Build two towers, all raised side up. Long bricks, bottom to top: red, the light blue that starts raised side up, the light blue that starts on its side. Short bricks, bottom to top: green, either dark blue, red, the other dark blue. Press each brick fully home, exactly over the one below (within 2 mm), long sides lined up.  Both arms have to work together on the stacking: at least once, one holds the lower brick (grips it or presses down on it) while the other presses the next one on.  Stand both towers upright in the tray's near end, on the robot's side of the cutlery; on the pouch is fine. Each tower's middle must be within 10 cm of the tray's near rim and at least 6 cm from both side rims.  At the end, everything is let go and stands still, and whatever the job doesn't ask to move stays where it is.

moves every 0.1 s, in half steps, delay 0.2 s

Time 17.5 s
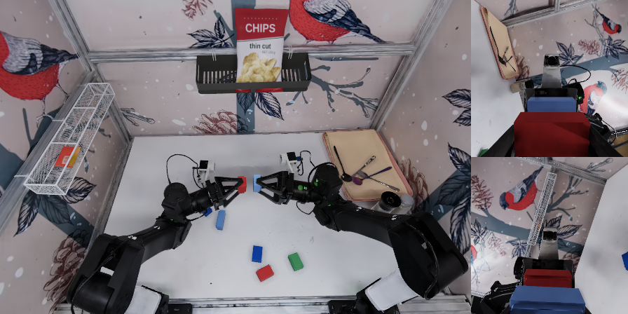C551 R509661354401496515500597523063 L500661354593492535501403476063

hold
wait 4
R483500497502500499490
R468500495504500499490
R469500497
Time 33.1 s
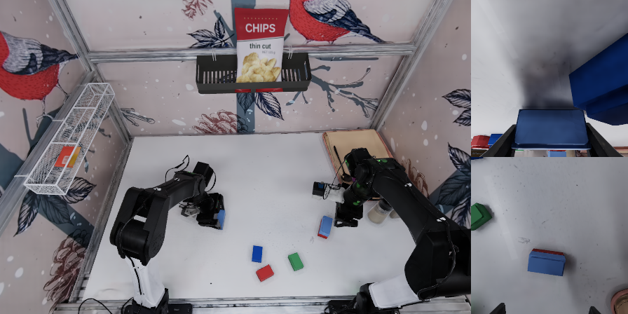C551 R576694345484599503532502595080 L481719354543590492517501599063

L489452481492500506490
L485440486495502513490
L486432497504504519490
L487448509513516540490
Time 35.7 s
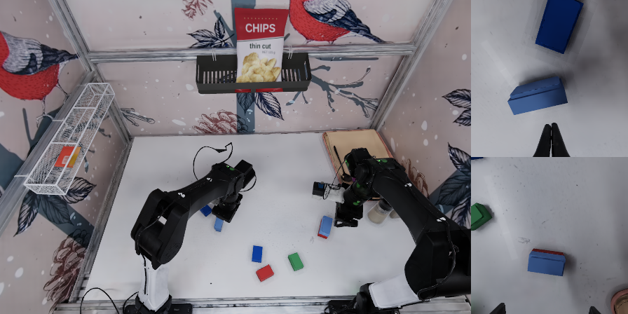C551 R576694345484599503532502595080 L485710353490599505546500589000

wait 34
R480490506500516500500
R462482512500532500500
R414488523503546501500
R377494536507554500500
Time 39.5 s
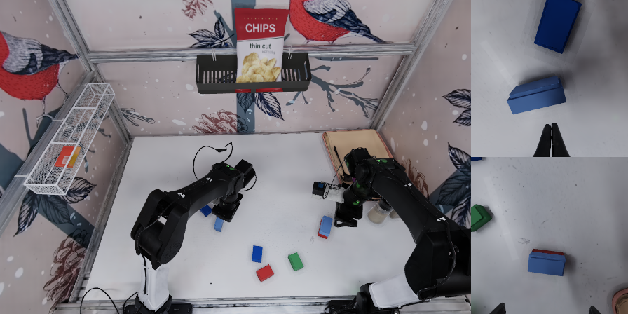C551 R575694345484599503535503594080 L485710354490599505546500589000

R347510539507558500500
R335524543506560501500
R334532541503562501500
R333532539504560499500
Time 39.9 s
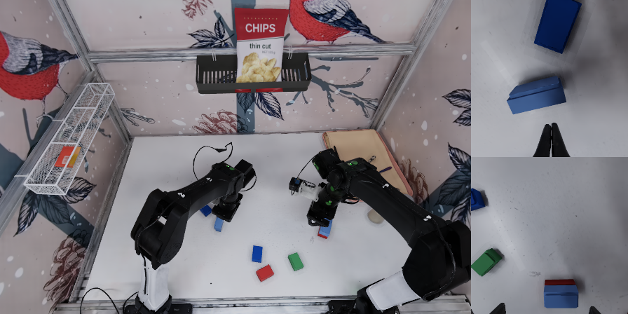C551 R554694346485599506550502587080 L485710354490599505546500589000

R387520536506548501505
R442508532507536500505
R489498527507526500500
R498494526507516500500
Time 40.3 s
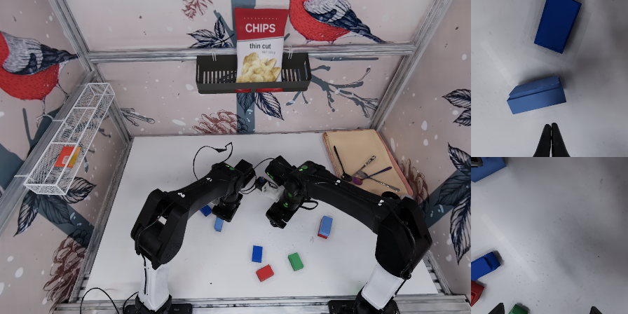C551 R530699348488599507566503575083 L485710354490599505546500589000

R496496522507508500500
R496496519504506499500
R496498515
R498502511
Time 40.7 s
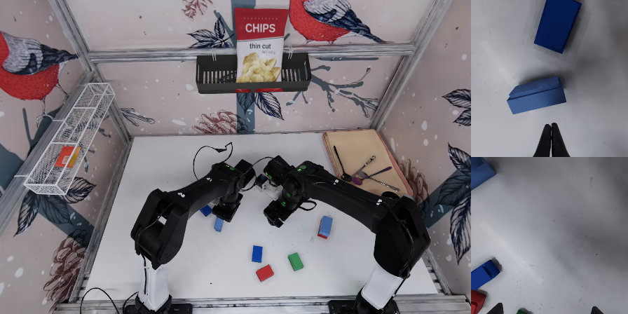C551 R530699349488599509572502570085 L485710354490599505546500589000

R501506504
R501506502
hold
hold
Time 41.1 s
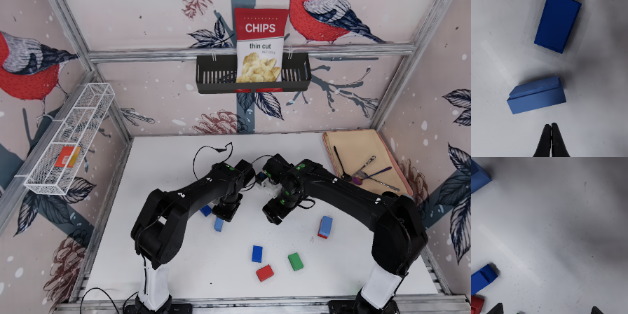C551 R530699351489599510573501569085 L485710354490599505546500589000

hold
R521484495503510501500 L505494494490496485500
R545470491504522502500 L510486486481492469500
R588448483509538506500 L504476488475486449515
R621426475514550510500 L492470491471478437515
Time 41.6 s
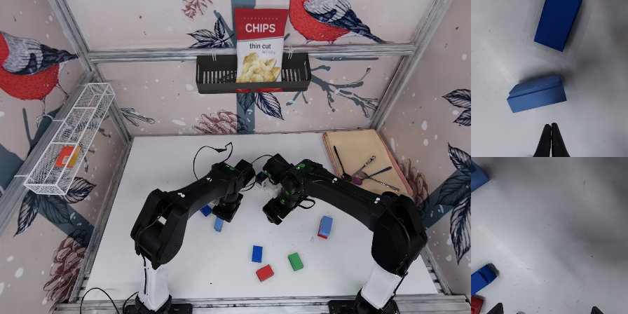C551 R531699351490599510574501567085 L486710353493600504545500589000

R631416471517552510500 L482476491472476434540
R624420473517550508500 L480486489475476435530
R603444473513540505500 L487498492480480446540
R587462474507534503500 L491502497486482454531
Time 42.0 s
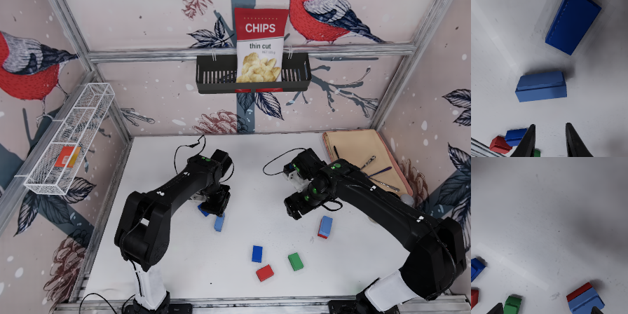C551 R548687350488597521588500547085 L481704354520598495533499595035

R562476477504524502500 L497512495491488470534
R544482482504516502500 L499522491492492481519
R523492484503508501500 L504518492495498489509
R513498484 L505512497497498492500
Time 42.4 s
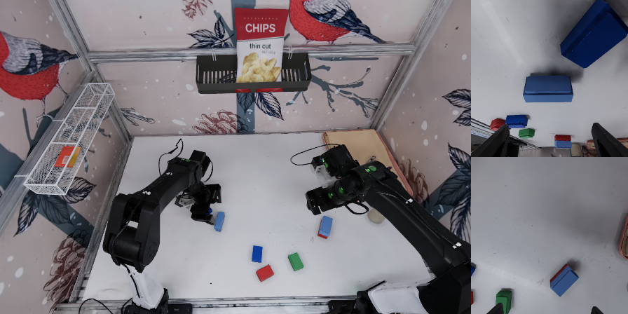C551 R561680349490595529595500530085 L477705353538592491522500597084

R507502485 L504508499498498494500
R505502487 L503508498497498495500
R505500487 L502508496497498495500
R505500487 L502508496495498496500
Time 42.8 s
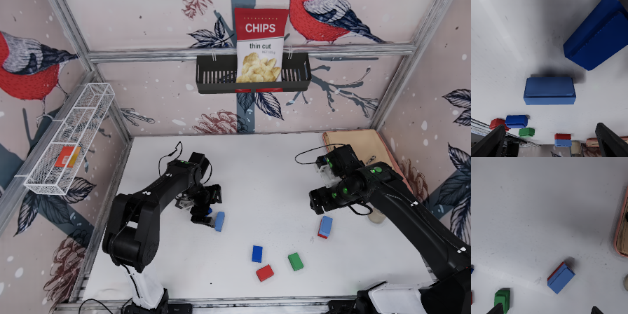C551 R563679348491595530596500528085 L477706353540591491522500597088

R503498491 L501506497
R501498494 L501506497
L501506497
L501506497
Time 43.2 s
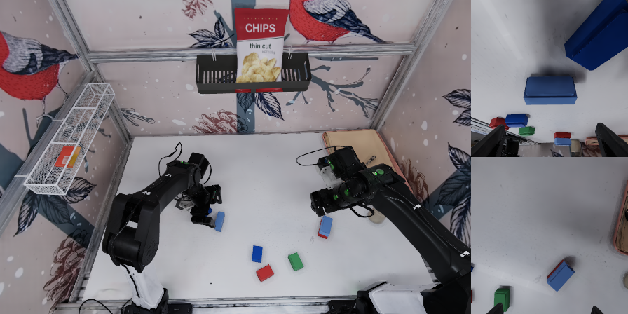C551 R564679347491595531596500528085 L478706353541591490522500598088

L499506498
L500506500
L500504500
L500504500
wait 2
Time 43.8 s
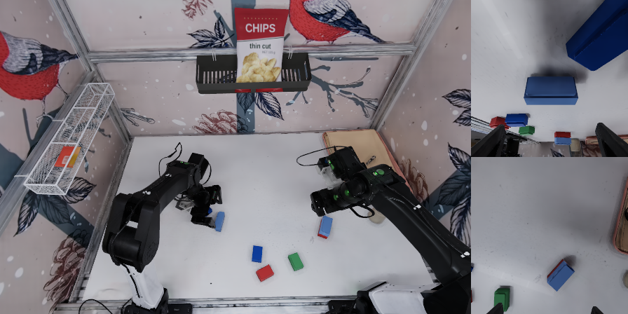C551 R564679347491595530596500527085 L478707352542590490522501598088

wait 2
L504518509506498498500
L510536518509498496500
L512554514508498497500
L515560507
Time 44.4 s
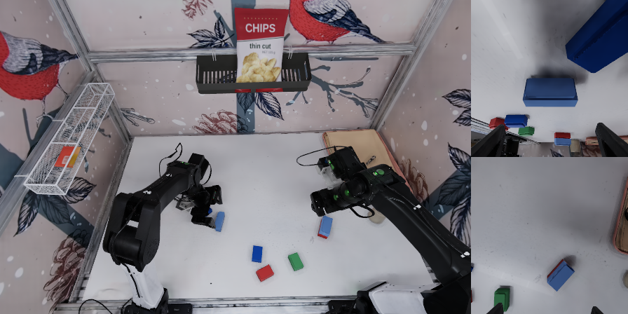C551 R564679347491595530596500527085 L478708353542590490521500598088

L514548500502500499500
L511536495499500498500
L511518498
L509508496
